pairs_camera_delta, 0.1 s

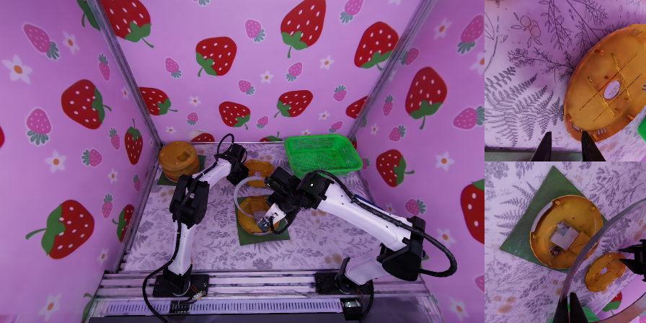R 118 177 719, -24 43 87, -69 -71 17, 3. L 4 89 989, 30 37 88, 67 -74 8, 27. Camera 874, 0 -64 -77

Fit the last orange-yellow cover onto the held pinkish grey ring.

R: position x=-1 y=-3 z=-1 rotation rx=+0.4 ry=-0.2 rz=+0.6 grip=-2 | L: position x=-1 y=+3 z=+1 rotation rx=-0.5 ry=-0.3 rz=+0.1 grip=+1
